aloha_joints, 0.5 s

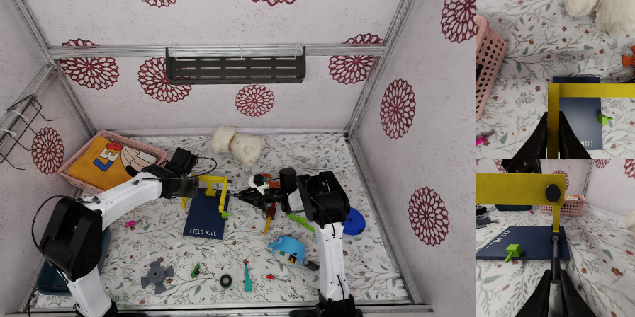R joints 9 135 62 40 -70 -31, 417 -79 32, 13 97 -19, 99 -13 1, 14. L joints -30 105 77 -35 -10 -20, 398 110 117, 49 -8 -87, -14 -99 1, 12. Camera -136 -55 900, 65 -1 -76, -2 -100 0
[-0.525, 1.832, 1.345, -0.605, -0.180, -0.353, 0.14, 0.152, 2.354, 1.085, 0.691, -1.224, -0.548, 0.16]

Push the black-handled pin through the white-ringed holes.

[-0.525, 1.831, 1.344, -0.610, -0.183, -0.354, 0.00, 0.182, 2.372, 1.111, 0.714, -1.205, -0.512, 0.12]
